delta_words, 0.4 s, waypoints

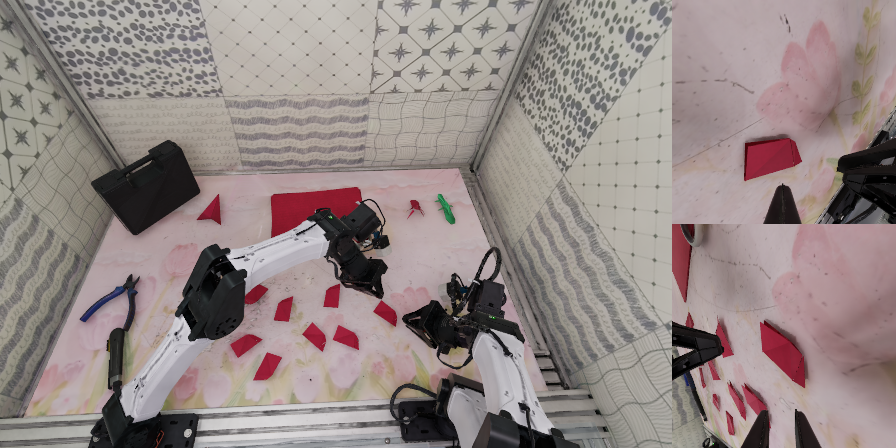R 169 739 301, -59 68 44, 58 73 -35, 17. L 104 734 369, 56 79 -26, 67 -62 -41, 0. Camera 794, 0 79 62, 100 0 0

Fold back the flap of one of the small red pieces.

R left 10 down 16 near 6 tipnear 2 ccw 1 tipleft 3 close 1 L right 4 down 14 near 16 tipnear 4 cw 2 tipleft 1
